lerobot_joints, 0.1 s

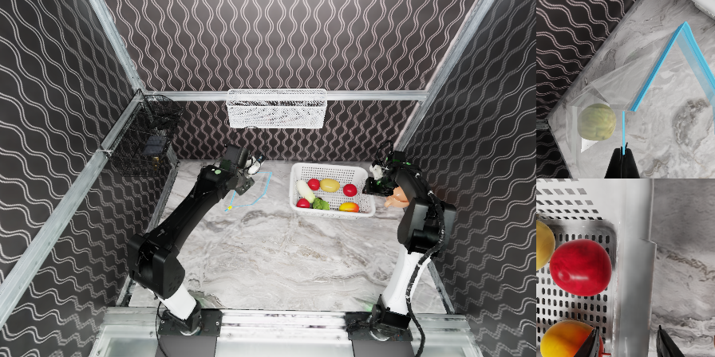R joints -13 123 104 -53 -12 -8, 488 -379 93, 34 14 -93, -3 -99 -16, 43. L joints -24 96 93 -46 -12 30, 427 152 257, 67 -7 -74, -58 -67 -46, 1. Camera -97 38 884, 64 2 -77, 2 -100 -1
{"right_j1.pos": -12.5, "right_j2.pos": 123.3, "right_j3.pos": 104.3, "right_j4.pos": -52.6, "right_j5.pos": -11.8, "right_j6.pos": -7.5, "right_grip.pos": 46, "left_j1.pos": -23.8, "left_j2.pos": 95.6, "left_j3.pos": 92.9, "left_j4.pos": -46.0, "left_j5.pos": -11.5, "left_j6.pos": 29.7, "left_grip.pos": 1}

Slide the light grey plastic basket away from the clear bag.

{"right_j1.pos": -12.6, "right_j2.pos": 122.8, "right_j3.pos": 105.0, "right_j4.pos": -51.0, "right_j5.pos": -15.1, "right_j6.pos": -7.1, "right_grip.pos": 47, "left_j1.pos": -23.8, "left_j2.pos": 95.6, "left_j3.pos": 92.9, "left_j4.pos": -46.0, "left_j5.pos": -11.5, "left_j6.pos": 29.7, "left_grip.pos": 0}
